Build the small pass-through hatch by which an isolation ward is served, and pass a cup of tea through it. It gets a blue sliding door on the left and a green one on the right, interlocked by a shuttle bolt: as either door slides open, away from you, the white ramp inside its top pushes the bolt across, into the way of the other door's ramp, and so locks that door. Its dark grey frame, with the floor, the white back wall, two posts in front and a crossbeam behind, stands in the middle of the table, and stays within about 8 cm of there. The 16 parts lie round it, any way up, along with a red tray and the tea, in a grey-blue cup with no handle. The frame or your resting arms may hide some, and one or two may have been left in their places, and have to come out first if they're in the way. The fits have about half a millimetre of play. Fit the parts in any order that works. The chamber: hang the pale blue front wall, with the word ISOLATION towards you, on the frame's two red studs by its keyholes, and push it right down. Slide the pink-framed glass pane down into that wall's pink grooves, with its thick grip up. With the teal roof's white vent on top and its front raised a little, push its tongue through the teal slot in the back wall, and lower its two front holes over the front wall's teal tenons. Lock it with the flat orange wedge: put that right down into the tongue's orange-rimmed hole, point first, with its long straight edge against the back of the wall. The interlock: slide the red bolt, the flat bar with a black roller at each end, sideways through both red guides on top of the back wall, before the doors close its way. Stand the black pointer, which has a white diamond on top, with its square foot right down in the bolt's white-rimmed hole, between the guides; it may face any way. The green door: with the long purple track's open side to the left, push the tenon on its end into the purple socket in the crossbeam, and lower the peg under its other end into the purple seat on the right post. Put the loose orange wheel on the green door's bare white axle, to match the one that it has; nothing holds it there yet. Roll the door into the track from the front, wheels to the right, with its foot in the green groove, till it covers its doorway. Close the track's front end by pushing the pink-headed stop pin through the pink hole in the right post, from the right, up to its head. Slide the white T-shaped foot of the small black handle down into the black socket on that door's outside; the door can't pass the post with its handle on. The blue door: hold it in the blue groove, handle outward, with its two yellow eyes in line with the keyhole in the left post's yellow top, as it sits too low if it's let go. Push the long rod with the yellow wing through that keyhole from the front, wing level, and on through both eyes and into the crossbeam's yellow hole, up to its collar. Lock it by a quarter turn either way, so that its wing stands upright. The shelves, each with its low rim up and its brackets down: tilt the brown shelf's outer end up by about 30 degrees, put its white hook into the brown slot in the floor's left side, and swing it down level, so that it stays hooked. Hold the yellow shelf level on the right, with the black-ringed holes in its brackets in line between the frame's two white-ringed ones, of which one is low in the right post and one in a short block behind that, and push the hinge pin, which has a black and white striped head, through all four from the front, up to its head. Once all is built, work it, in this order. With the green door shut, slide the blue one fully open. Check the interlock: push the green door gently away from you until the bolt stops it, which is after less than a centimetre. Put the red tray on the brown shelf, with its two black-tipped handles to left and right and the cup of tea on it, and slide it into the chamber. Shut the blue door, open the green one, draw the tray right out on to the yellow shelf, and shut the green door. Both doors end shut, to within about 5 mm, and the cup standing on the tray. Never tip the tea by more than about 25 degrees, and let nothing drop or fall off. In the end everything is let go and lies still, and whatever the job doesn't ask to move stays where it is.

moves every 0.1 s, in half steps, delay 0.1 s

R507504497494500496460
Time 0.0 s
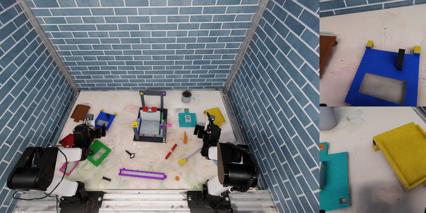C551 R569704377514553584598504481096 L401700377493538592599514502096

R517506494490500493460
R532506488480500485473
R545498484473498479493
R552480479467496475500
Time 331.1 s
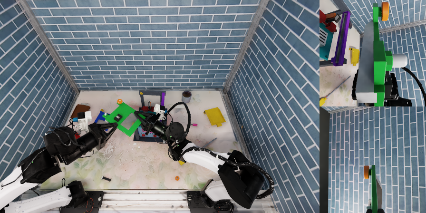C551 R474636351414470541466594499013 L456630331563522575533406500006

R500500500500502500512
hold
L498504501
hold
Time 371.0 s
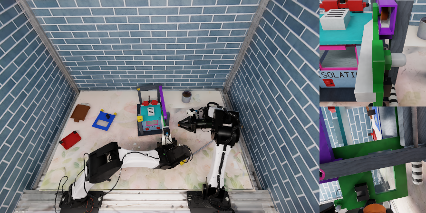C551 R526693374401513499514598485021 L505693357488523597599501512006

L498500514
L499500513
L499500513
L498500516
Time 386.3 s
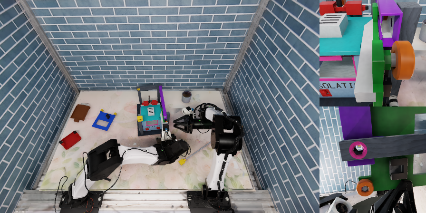C551 R519681366400507498507599492036 L504693362488523597599502512006

R510484502510502498500
R505484502510502498500
R505484502510502498500
R505484502512502497500
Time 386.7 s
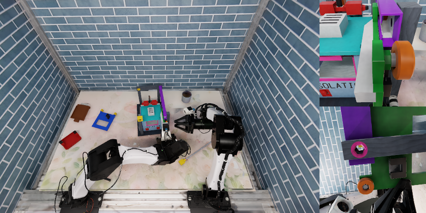C551 R520681367400507499507599491036 L504693362488523597599502512006

R504484500512502497500
R505486502510500498500
R503494503
hold
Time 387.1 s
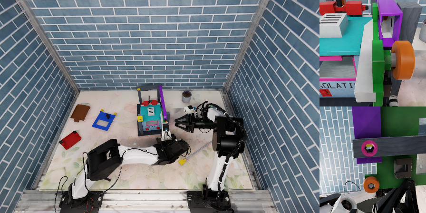C551 R520678366400508500508600497036 L504693362488523597599502512006

hold
R500504504
R499504503
R499506503
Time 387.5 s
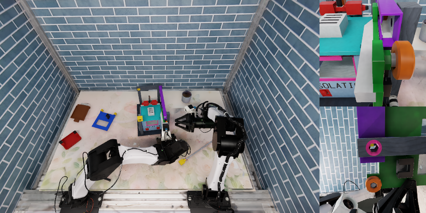C551 R520678367400508500508600498036 L504693362488523597599502512006

R500506500
hold
hold
hold
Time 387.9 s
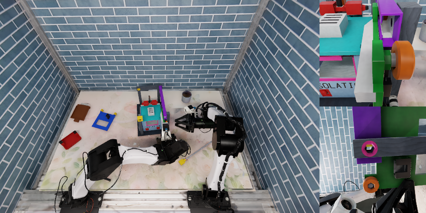C551 R520679367400508499508600496036 L504693362488523597599502512006

hold
hold
R493500503501498502476
R486500504503496501476
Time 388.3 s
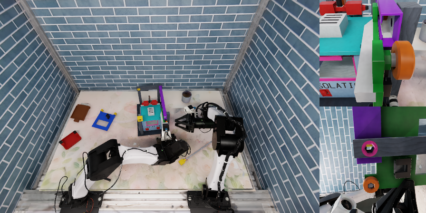C551 R520678367400508499508600497025 L504693362488523597599502512006

R478500501501494502487
R473500499501492502500
R469498499501490502500
R468498501501490502500
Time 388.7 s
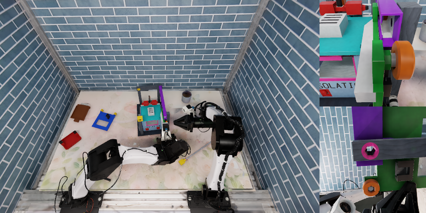C551 R517678367400508496508600498012 L504693362488523597599502512006

R471500500498490501500
R472500497498492501500
R477500497498494501500
R479500496498494501500
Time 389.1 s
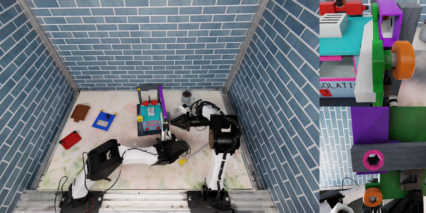C551 R513679367401508491508600498012 L504693362488523597599502512006

R483498497
R486498498499496503500
R487498499
R487498499501496502500
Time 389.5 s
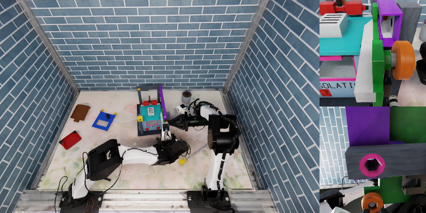C551 R512679367401508489508600498012 L504693362488523597599502512006

R488498499
R489498500
R490498498499496503500
R488498499
